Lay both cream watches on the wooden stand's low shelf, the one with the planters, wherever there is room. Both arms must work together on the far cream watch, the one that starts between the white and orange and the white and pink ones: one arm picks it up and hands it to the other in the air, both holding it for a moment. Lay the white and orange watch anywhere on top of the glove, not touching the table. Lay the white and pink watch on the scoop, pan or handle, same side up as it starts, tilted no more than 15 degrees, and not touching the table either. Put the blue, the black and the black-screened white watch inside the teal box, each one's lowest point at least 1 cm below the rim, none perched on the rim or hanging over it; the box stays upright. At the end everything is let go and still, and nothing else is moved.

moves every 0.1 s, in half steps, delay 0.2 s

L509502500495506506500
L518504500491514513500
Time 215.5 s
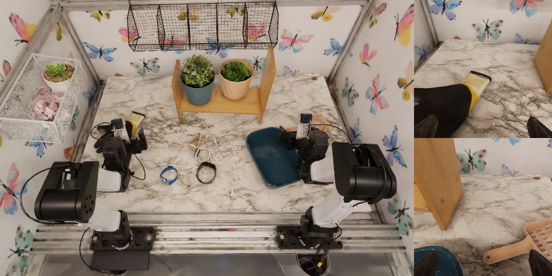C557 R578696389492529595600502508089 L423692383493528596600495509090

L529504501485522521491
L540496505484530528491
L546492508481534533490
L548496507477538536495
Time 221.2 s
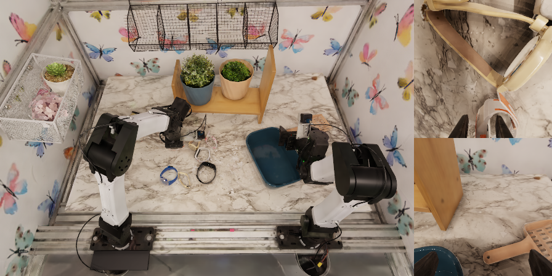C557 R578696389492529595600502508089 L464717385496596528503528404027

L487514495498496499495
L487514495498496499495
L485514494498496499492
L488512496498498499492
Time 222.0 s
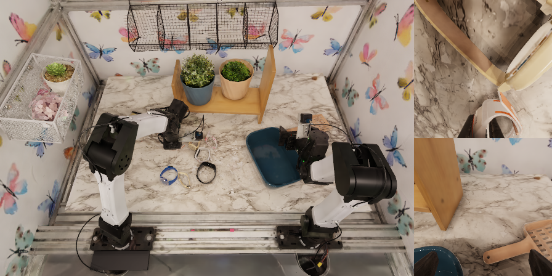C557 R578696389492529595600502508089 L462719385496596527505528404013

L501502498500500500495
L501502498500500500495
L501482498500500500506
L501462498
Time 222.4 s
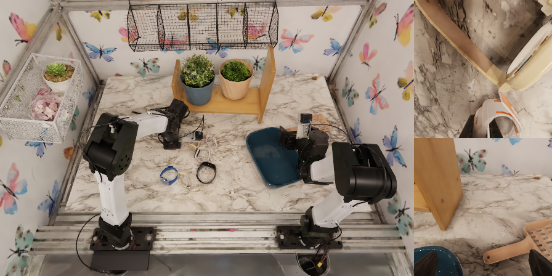C557 R578696389492529595600502508089 L462719385496596527505528404012

L499434497
L500406500
L503394504
L503394504505500498500
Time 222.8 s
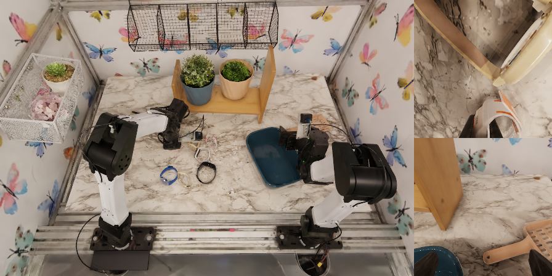C557 R578696389492529595600502508089 L461716384495597524504525403012

L499424497
L497452492
L497466492
L499466497
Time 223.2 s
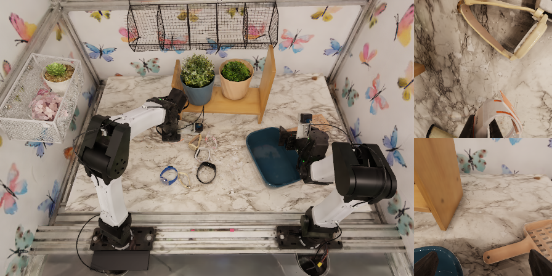C557 R578696389492529595600502508089 L462707385495596526505526404012

L501466503
L502464505506500496500
L504466506506500496500
L504474506506500496500
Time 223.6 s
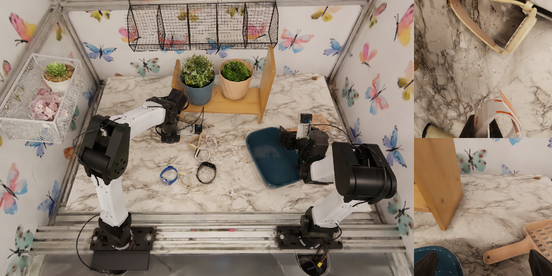C557 R578696389492529595600502508089 L461707384494597524504524403012

L503486504
hold
L501504498
L500504500
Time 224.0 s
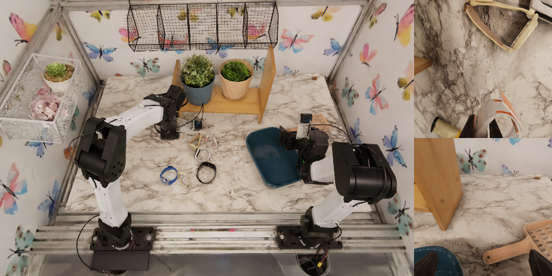C557 R578696389492529595600502508089 L462702385496596527505528404012

L500504500
L500504500
L500504500
L500504500
L500504500
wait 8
R474496498491498495490 L477500502499490502500
R450494497485494490490 L454498506499478502500
R426486496477492484480 L431494507501466503500
R420482497473492482485 L420490506500460504500
R437496495470498480492 L430488500500462504500
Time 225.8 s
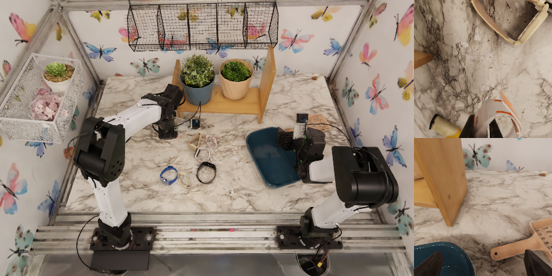C557 R570695388488534593599500513073 L457702387495596527512528405012

R441512488464500477485 L429486498500460504500
R439520482461500475485 L428480501502458505500
R444512482464498477492 L432478501504460506500
R443504484467500476489 L428474504504458506500
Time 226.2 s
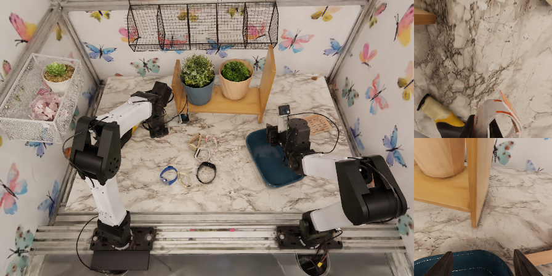C557 R557692389486547587598493519051 L446703388489596525529527408012

R443506484467500476489 L427470507506458505500
R445510485468500479494 L432468510506460505500
R442522482466500478492 L429470511505458507500
R441528479463500476493 L428472508504458506500
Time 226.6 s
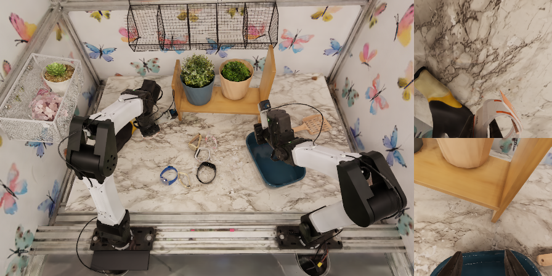C557 R545690388486557581596487525040 L437701389484596523543528414012

R445524481466500478500 L434478507504462506500
R442520482467500476500 L428486504501458507500
R443524480465500476500 L427490503498458508500
R446524479469498477500 L432492506498460508500
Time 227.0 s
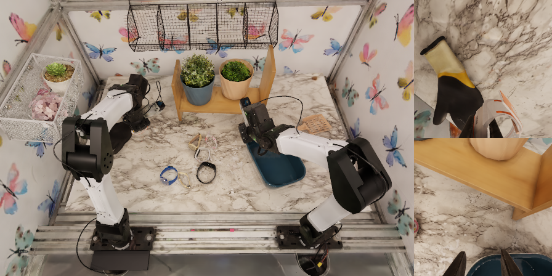C557 R532691387489571570593482532033 L425697391478595522560531426012

R445528476467498476495 L426496505498458508500
R444530474466498474495 L422500503496456507500
R447528477470498476500 L429502502496460507500
R443530475468496475500 L431520503496464507500
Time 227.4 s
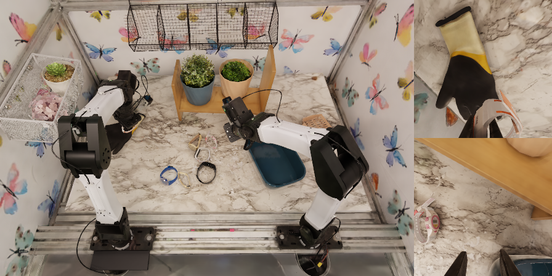C557 R519694386493581559590479539028 L414696393473595518573532439012

R449530472469496473500 L438536502496470507500
R451528477469496473500 L444544505497474505500
R460528473472496476500 L456546507499480506500
R473524470473498477500 L469544509501486507500
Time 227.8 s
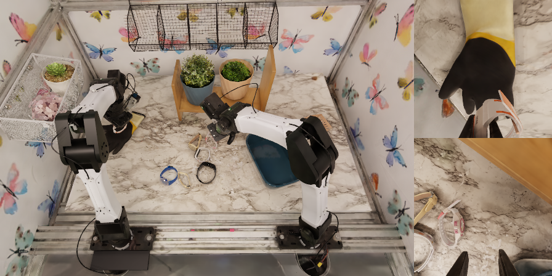C557 R506696386498588548586477546028 L405700393470595512581532451012

R482522470475498478500 L480542508501492507500
R491518473481500484500 L487536503499494506500
R502516474484500487500 L487536500497494505500
R510514476488500489500 L485532499497494505500
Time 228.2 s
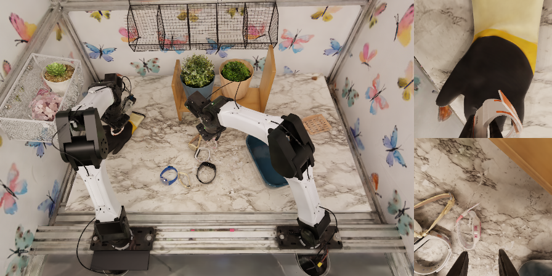C557 R500698385503591541583475549028 L402704395469594512582533454012

R506512483490500493500 L484534496497494505500
R505510487494500495500 L487532495495496504500
R504510488494500495500 L488530494495496504500
R503510490496500495500 L488530496495496504500
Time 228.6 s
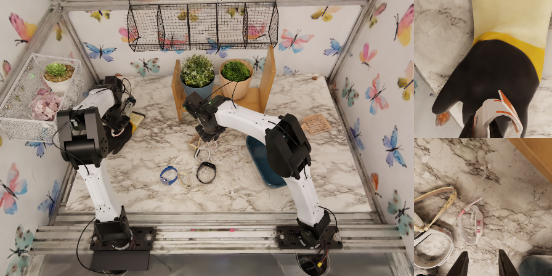C557 R501699384505592538583475550028 L401707395469594513583533455012

R499508493 L489528495495496504500
R498504495 L489528495495498504500
L490528493495498506500
L492524494495498506500
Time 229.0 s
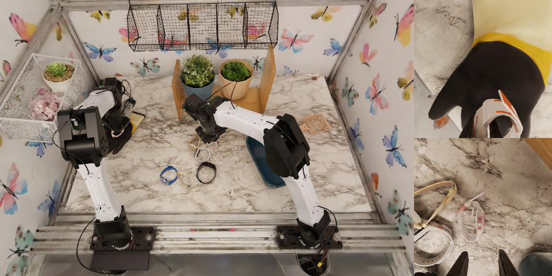C557 R501700382507593536582474551028 L400709396469594513583534456012

L492520494493498505500
L493518492493498505500
L493516492493498505500
L493514492495498504500
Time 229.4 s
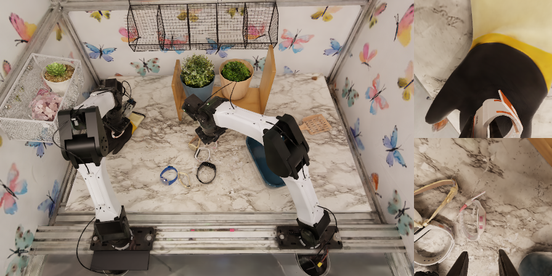C557 R501700382507593536582474551028 L400710396469594513583534456012

L493514492495498504500
L493512492495498504500
L495510493
L497506496
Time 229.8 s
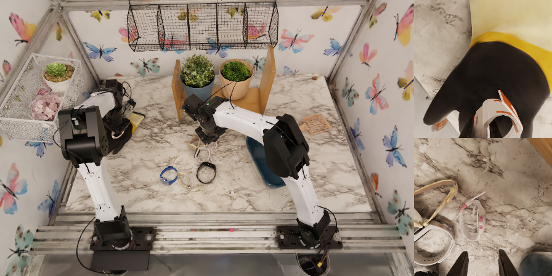C557 R501700382507593536582474551028 L400711395468594512583534455012

hold
hold
hold
hold
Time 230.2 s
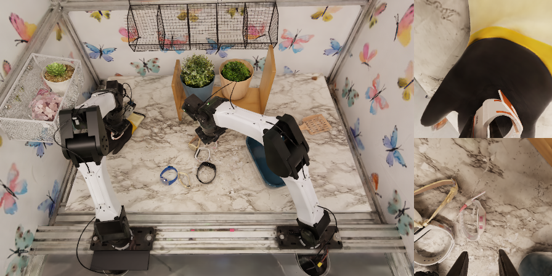C557 R501700382507593536582474551028 L399712395467594511582535455012

L501500498500500500514
L501500498500500500514
L502500501500500500510
hold
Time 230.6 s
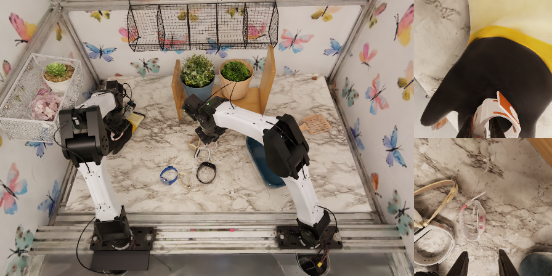C557 R501700382507593536582474551028 L399712395467594511582535455024

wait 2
R501520512 L509478500
R499542520500502500500 L515458497
R501560525 L521430495
R503572524 L525402495
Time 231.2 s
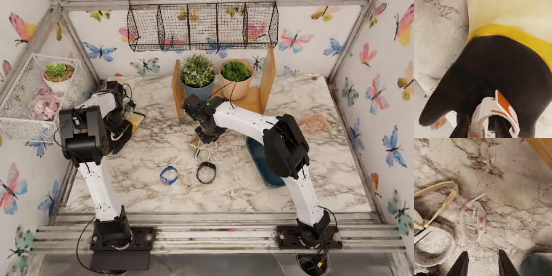C557 R500701383506593537582474551028 L399712394467594510583534455025

R509560518 L523402498
R513552514 L521400495506500501500
R514550512499500497500 L518408491
R513550509 L514430491
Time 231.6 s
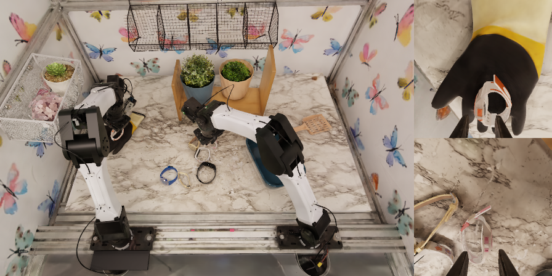C557 R499708386506593537583475549028 L402703394467594510583534455025

R517550506 L511446492
R515544506496498495500 L508458493
R516538504496498495500 L506462496
R515534501496498495500 L506460501507502499500
